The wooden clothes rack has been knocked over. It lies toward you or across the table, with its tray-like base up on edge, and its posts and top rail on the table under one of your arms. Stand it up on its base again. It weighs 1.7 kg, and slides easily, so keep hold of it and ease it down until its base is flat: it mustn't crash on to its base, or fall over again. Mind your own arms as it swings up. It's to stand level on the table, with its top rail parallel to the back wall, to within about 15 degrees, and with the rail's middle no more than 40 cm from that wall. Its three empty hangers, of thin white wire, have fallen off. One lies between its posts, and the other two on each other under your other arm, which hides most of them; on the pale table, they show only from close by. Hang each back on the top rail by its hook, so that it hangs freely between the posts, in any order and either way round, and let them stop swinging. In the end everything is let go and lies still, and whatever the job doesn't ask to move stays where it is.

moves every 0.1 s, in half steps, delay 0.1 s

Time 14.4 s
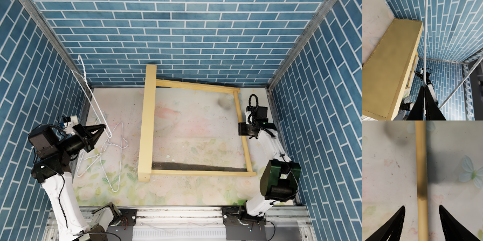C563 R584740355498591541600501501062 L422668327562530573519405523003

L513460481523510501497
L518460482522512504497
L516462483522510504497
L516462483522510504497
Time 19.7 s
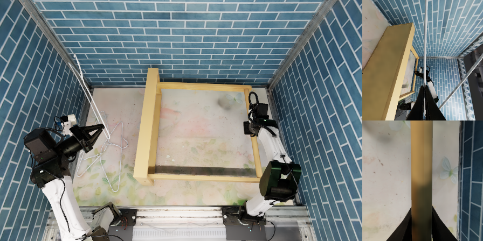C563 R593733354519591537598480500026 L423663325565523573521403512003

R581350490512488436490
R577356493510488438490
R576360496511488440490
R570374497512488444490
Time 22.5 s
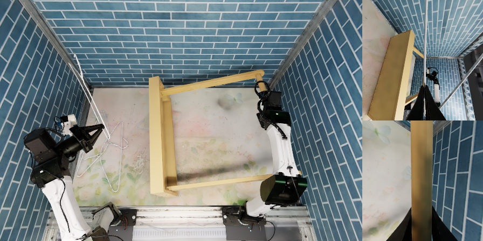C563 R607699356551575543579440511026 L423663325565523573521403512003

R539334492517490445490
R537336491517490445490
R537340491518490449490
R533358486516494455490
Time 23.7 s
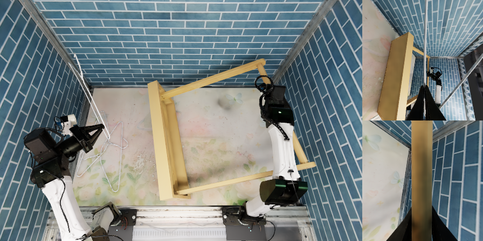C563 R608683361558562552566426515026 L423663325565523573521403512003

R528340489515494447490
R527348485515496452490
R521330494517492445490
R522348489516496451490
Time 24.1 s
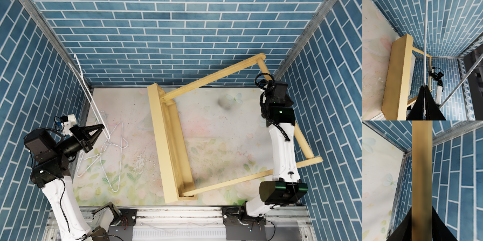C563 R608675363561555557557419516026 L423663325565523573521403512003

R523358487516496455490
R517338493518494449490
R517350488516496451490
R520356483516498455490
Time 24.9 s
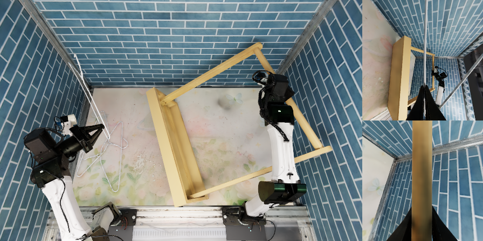C563 R605662369563541566542410516027 L423663325565523573521403512003

R514356477516500457490
R499344477520496454490
R482326481522492449490
R487336477521494452490
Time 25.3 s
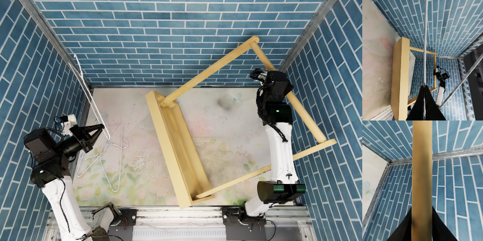C563 R601653371563532571531406515027 L423663325565523573521403512003

R499356469519498459490
R496362468518498463490
R489356470519496461490
R492360467518498463490
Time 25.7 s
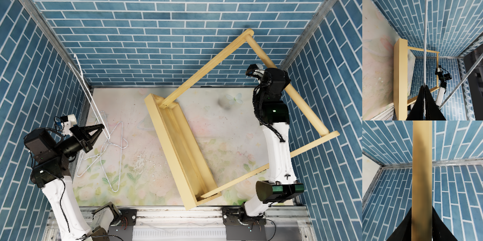C563 R595645374560523576521403513027 L423663325565523573521403512003

R497368463519500467490
R502380460516502470490
R512392459515504474490
R516400457514506477490
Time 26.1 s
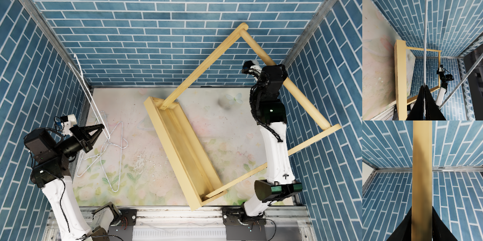C563 R591639376558516580514401510027 L423663325565523573521403512003

R523408453513508479490
R525410453513508481490
R525412453513508481490
R525412453513508481490
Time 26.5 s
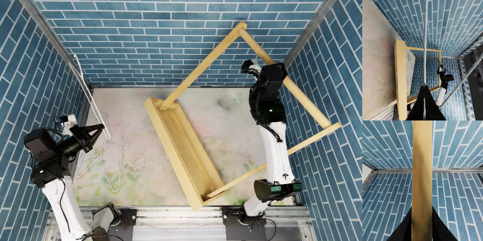C563 R591638376558515580512401510027 L423663325565523573521403512003

R524416455511508482490
R524426455510508484490
R521442458507508489490
R517462466505508494490
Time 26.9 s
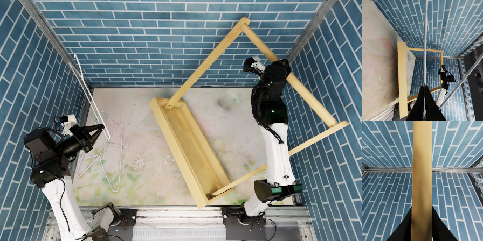C563 R593629372560508580505400506027 L423663325565523573521403512003

R510480478504504499490
R502498493
R495510506
R490518514500496506490
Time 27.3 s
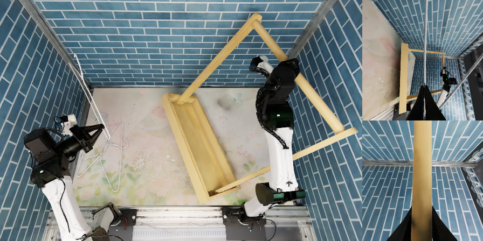C563 R595625368563505577502400505027 L423663325565523573521403512003

R486518517500494506490
R486518517500494506490
R488518516500494506490
R488518516500494506490
R488518516500494506490
R488516516500494506490
R491516513500496506490
R493516512499498504490
R490506514501496502490
R483498513502494499490
R467478516504488493490
R451458519506482486490
R427436522510474478490
R411418523513466473490
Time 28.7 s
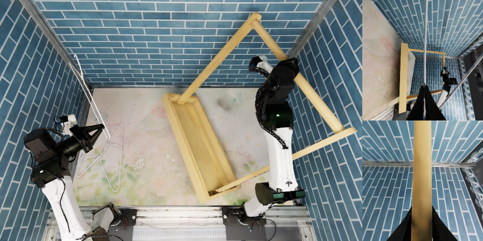C563 R591624369561504579500400504027 L423663325565523573521403512003

R404408515516462470490
R406402508519460467490
R414396493524464463490
R423388482528466462490
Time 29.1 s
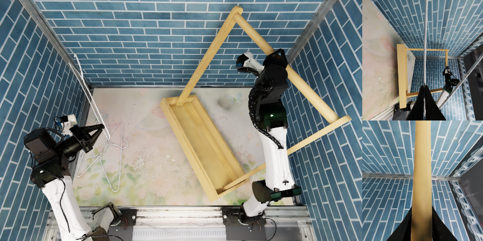C563 R575616373540495591490400499026 L423663325565523573521403512003

R430382469533470463490
R438374456537472464490
R446374445537474470490
R451374435539472471490
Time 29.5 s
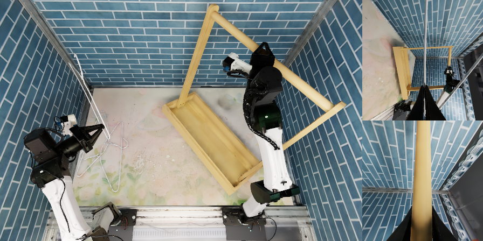C563 R563612375522490597483402493027 L423663325565523573521403512003

R451380429538470480490
R447384422537466484490
R437388417536460489490
R450392417535468491490
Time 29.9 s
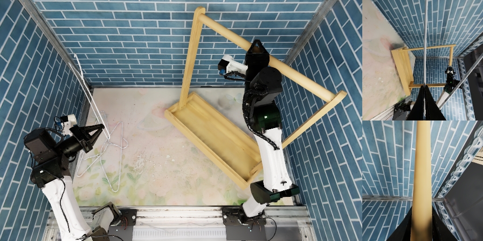C563 R557611376510487599479403490027 L423663325565523573521403512003

R440392414536462495490
R436394413537458497490
R451392415535466500490
R442392413535460500490
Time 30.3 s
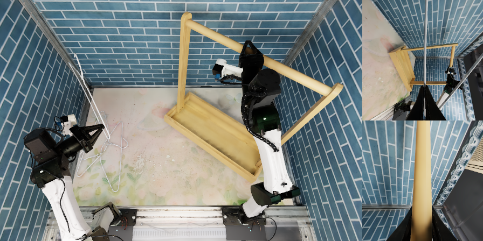C563 R549612375495488599481403487027 L423663325565523573521403512003

R457390415537468499490
R470388415537476499490
R461386414540470500490
R472384415539476498490
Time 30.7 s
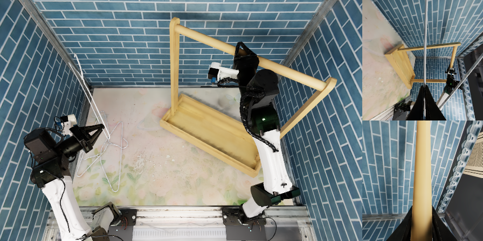C563 R543613374485489598485402487027 L423663325565523573521403512003

R481382416541480498490
R487380416541486498490
R494378418543490497490
R498378419543492497490
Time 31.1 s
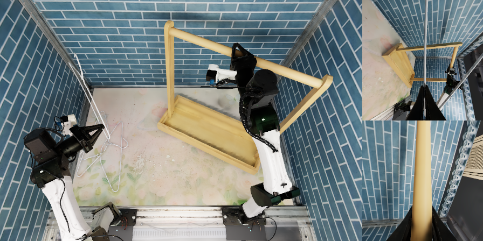C563 R541613374481490598486402487027 L423663325565523573521403512003

R500378418543492497490
R503378422543494497490
R487382422542484500490
R472386429541476504490
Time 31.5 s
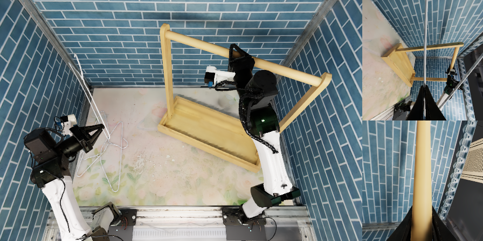C563 R538612371475490596484402485027 L423663325565523573521403512003

R462390438540468509490
R452394452540464513490
R445396463538460516490
R444400475537462520490
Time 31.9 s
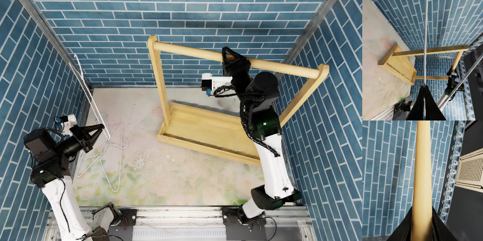C563 R529610366457490590485403482027 L423663325565523573521403512003

R447406491538466522490
R463414501538476522490
R484412501541486523490
R503418497542496521490
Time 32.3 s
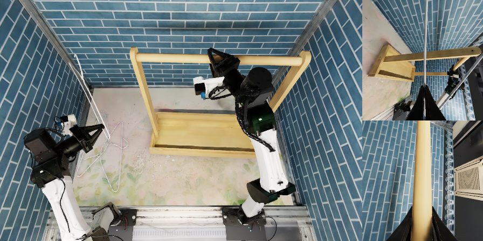C563 R517612367439491579493402483027 L423663325565523573521403512003

R519420494544504520490
R525434499544510520490
R532440494541514519490
R534446489541514517490
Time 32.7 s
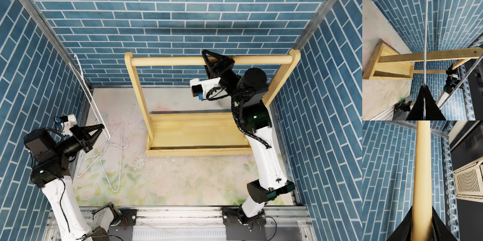C563 R515615368437487576496402481027 L423663325565523573521403512003

R536452489538516514490
R536460495536516514490
R535470506531518513490
R532468515529518514490
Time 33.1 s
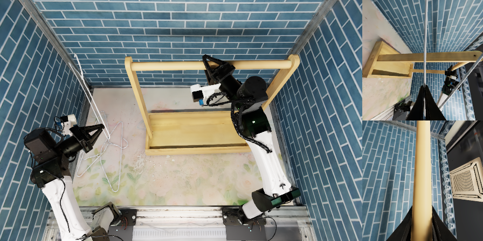C563 R516616363436483575497403476027 L423663325565523573521403512003

R532476522527518513490
R529486527524518511490
R529494527522518512490
R528494531520518511490
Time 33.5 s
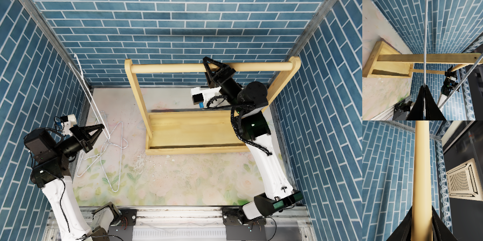C563 R516615361436478573499404471027 L423663325565523573521403512003

R526502536516518510490
R527510540513518509490
R527516540512518507490
R525522540510518505490
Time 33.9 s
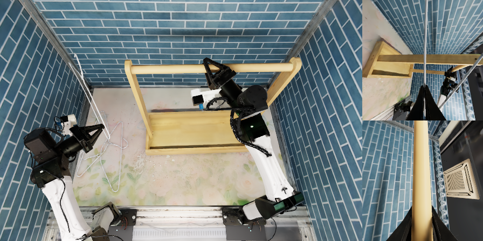C563 R516615360436474573501406467027 L423663325565523573521403512003

R524524545508518506490
R525524547506518505490
R523524549504518505490
R523526549501518504490
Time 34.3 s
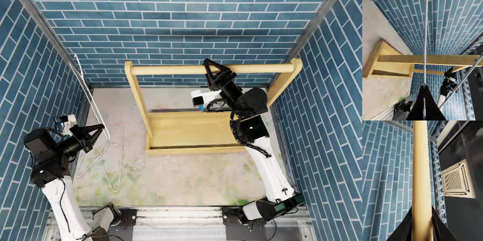C563 R516614359436472572502406465026 L423663325565523573521403512003

R523526547501518504490
R523524547501518504490
R523524547501518504490
R522524544499516502490
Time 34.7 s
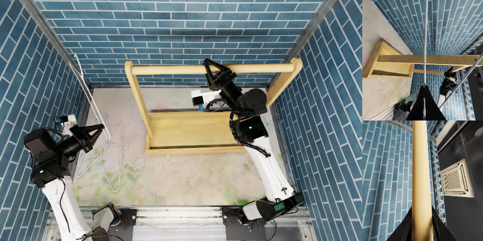C563 R517614360438470572503407464027 L423663325565523573521403512003

R519522540498514501490
R513522536498512499490
R507520529498508499490
R503518522498506499490
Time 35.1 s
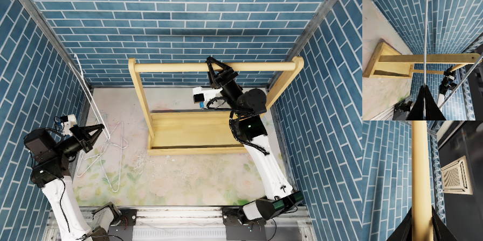C563 R519615362441468574503407463026 L423663325565523573521403512003

R502518520495506497490
R501518518495504497490
R501518516495504497490
R500518515495504497490
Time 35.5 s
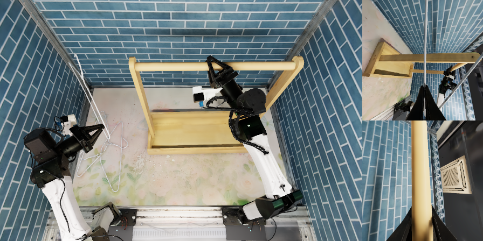C563 R519615363442467575502408461026 L423663325565523573521403512003

R500518513493502498490
R499518511493502498490
R499518511493500498490
R499516509493500498490
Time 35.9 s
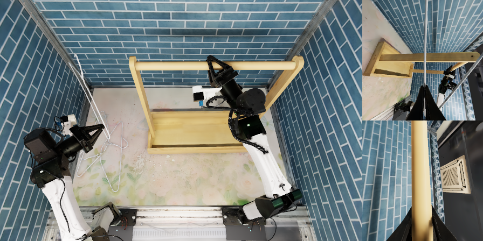C563 R520615364443467575502408461026 L423663325565523573521403512003

R499516509493500498490
R499516509493500498490
R499516509493500498490
R499516509493500498490
R499516509493500498490
R499516509493500498490
R499514509493500498490
R498514507493500498490
R498514507493500498490
R497514505493500498490
R497514505493500498490
R497514505493500498490
R497514505493500498490
R497514503495500497490
R497512503
R497510503
R499510502
R499510502
R499510502
R499510502
R499510502
R497510505 L509492495
R498510507 L518484490502502501497
R499508509 L537466483507502504497
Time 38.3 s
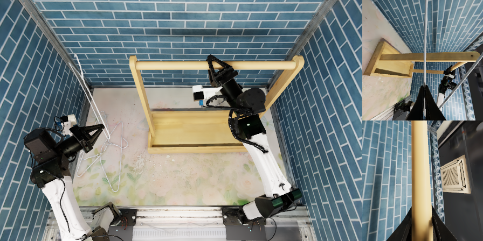C563 R520615364443467575502408461026 L424662324565523572521403512003

R497508511 L554450473512504507497
R497508511 L545452478512502507497
R497508511 L542446479515500508497
R499508511 L543442483515498508497
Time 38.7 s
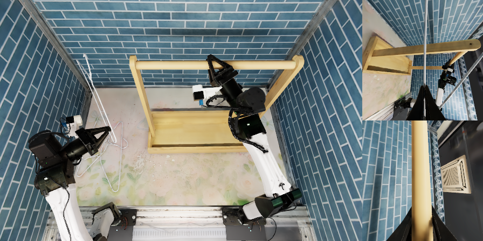C563 R520615364443467575502408461026 L434656319568521570524403505003

R499506509 L552436480517500507497
R497506509 L537446484516498505497
R499506509498500499532 L535442483518496505497
R498504507498500499532 L538442482518496505497
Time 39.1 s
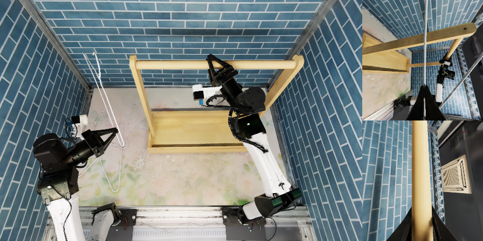C563 R520617366444470577499407463044 L443650314571518568527404498003

R497502505498498501527 L550436478520500504497
R488482489504492507500 L535444483518496503497
R488482487504492507500 L532442482520494502497
R488482487506492506500 L536442481519496500497
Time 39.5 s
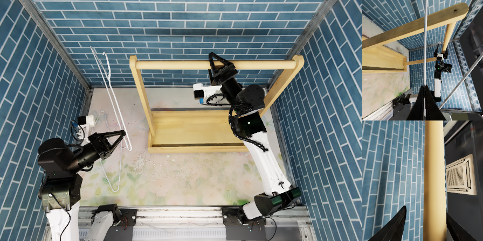C563 R521618367445473579497406465057 L452643309574515565528405490003

R490482486506492506500 L549438475523498501497
R490482486506492506500 L532446482521496500497
R494484481506492505500 L530446481520494498497
R499486475505494503500 L533444479520494496497
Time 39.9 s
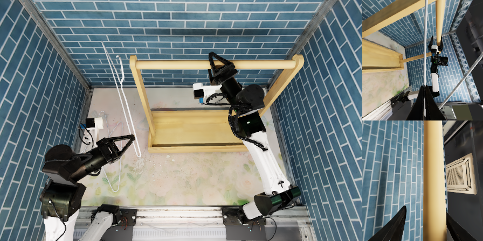C563 R521618368445472578499406466057 L461638303578512561528406482003

R504490474505494503500 L549440470522498495497
R502492472504494501500 L532446482520494496497
R513494460504494501500 L527452485517490495497
R522500449 L531456486517492493497
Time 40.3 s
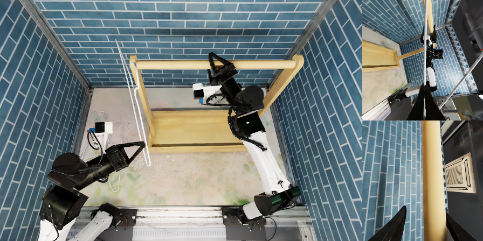C563 R521619367444470578501406465058 L470634296582509556527407475003

R532504440 L552458472517498493497
R527500450 L532460488514494492497
R535498450501496502500 L531464491512490490497
R542498447497494505500 L535466491512490490497
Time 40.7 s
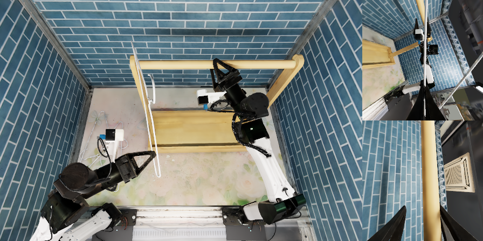C563 R525620362444470577502406465058 L478632289586505551524408469003

R555500439496492507500 L556472472509500489497
R542496447495494506500 L539476492506494492497
R544492451495490510500 L542488500502492493497
R547488450492488515500 L551496495500492492497
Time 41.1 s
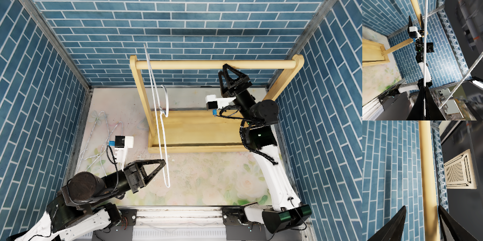C563 R532622358444471578506405469059 L485631284588504546522408467003

R561482446491486519500 L565498480498498492497
R547478450495490516500 L551498491498496492497
R542472447495486516500 L552506499496494493497
R543468443493484519500 L558510493493496492497
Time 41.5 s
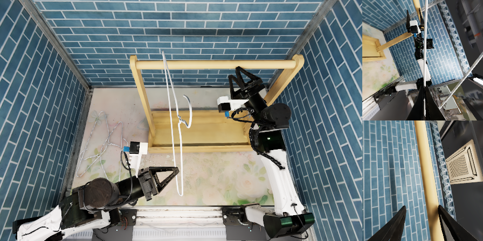C563 R542624357446473580515404477059 L496634279591505542521408467003

R554466437492482521500 L569514481491498490497
R542462439497484518500 L553504488493498490497
R535462437497482518500 L556508493491496490497
R535464437496480520500 L561512494489496491497
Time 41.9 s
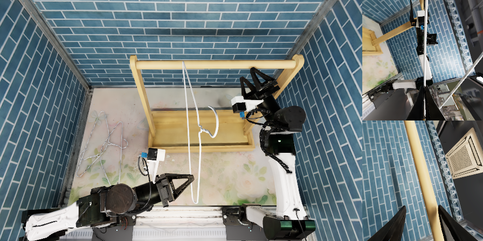C563 R553623355446473580526404486059 L505637274592507537519407470003

R545464436494480521500 L576516487486498490497
R531462438498484515500 L560516492488498493497
R524458436498482515500 L563520500488498493497
R527456431497482518500 L566516503484496490497
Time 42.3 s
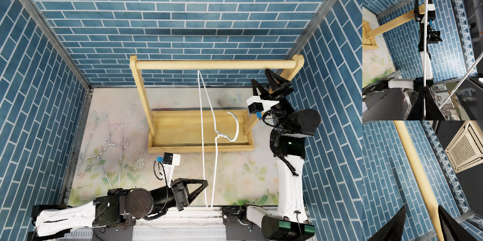C563 R563623353446475581539408497059 L517642271594509534518405475003

R539454430496482520500 L582518500484498488497
R526452434502486514500 L565514499487498491497
R516450430502484512500 L564512510486498490497
R518452430500482513500 L562500519485498486497
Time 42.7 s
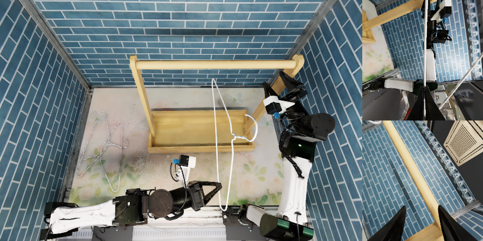C563 R572623350447475581549413505059 L526648270594512532519404481003

R532450427496482516500 L578498524485500484497
R515450433501486510500 L562494519487500485497
R507450435500484508500 L559490530487502485497
R510452438497484509500 L557482537488502481497
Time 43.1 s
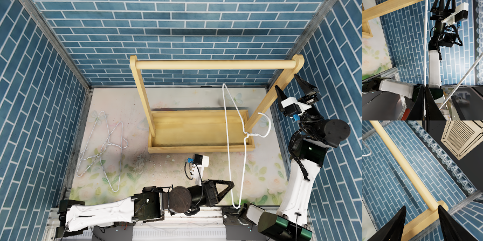C563 R580621346448475581558419512059 L537653272594514530518403487003

R526452436493486512500 L572480549485502479497
R515460447496488507500 L557484537489500485497
R502468453494486506500 L556490539489502485497
R501472456494486506500 L554486546489502485497
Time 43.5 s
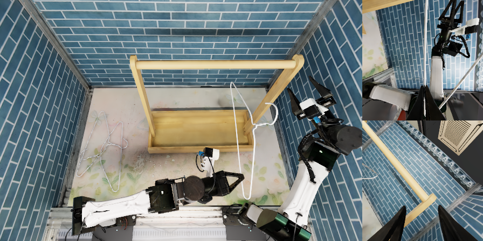C563 R589618342448475581565427520059 L547655279595512528514401493003

R507470454494488506500 L564480560490502480497
R502470458497492503500 L551482549491502484497
R491472463499490498500 L550490547491502484497
R483472465501490498500 L551490551491504484497
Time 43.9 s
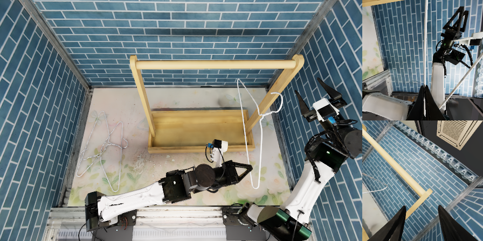C563 R593617340447476582569433525059 L555657287596510527511401498003

R485474465503492495500 L557484562492502481497
R486476467503496495500 L546488555493502483497
R481476470504496493500 L539490547494502487497
R477476472506496492500 L534486536494502487497
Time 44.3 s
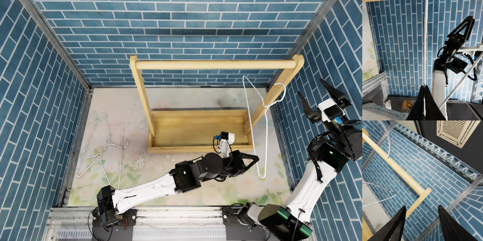C563 R594617339447477581571435527059 L561659294596509526508400502003

R475476474507496489500 L534480536495502485497
R478478475507498489500 L528486535496500487497
R480478477507498489500 L525492534496500489497
R481480479508500491500 L521492529497500490497
